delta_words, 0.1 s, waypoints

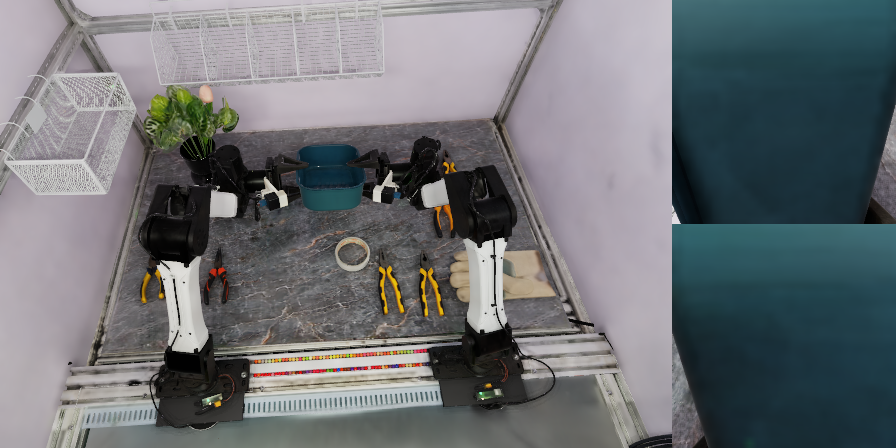R 31 752 613, -100 0 -7, -3 -92 38, 65. L -91 748 606, 100 0 8, 2 93 -36, 67. Camera 898, -1 85 53, 100 1 0

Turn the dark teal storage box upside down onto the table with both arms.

R up 2 away 4 tipnear 18 cw 1 tipright 1 close 40 L right 2 up 1 away 2 tipnear 18 tipright 1 close 41
